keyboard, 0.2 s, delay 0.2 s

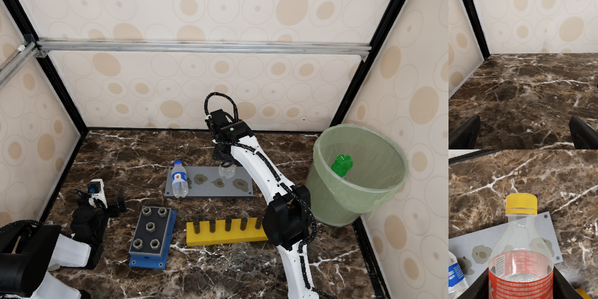R 43 705 570, 11 88 47, 97 2 -26, 58. L -383 781 467, -13 20 97, 99 7 11, 95. Camera 881, 2 76 65, 100 -3 0

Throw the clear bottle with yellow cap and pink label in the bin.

R> d28 r28 s5 i1 e1 l1 x2
